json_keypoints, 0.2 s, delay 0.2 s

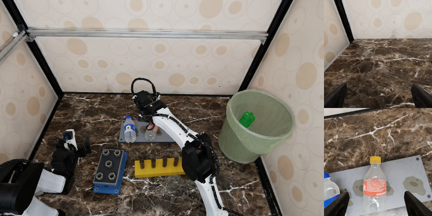R 476 -39 136, 58 -9 -81, -18 -98 -2, 85. L 365 324 100, 97 13 -20, 12 -99 -7, 95. Camera -99 -63 881, 65 -2 -76, 1 -100 3
{"right": {"points": [407.2, -28.6, 233.9, 486.0, 12.4, 137.5, 466.7, -91.2, 135.3]}, "left": {"points": [248.9, 307.6, 123.5, 372.4, 266.8, 95.7, 358.4, 380.4, 103.9]}}

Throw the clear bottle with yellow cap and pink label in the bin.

{"right": {"points": [409.1, -17.9, 212.4, 487.0, 20.8, 114.3, 467.6, -83.3, 114.9]}, "left": {"points": [249.0, 307.6, 123.6, 372.5, 266.7, 95.9, 358.6, 380.4, 104.1]}}
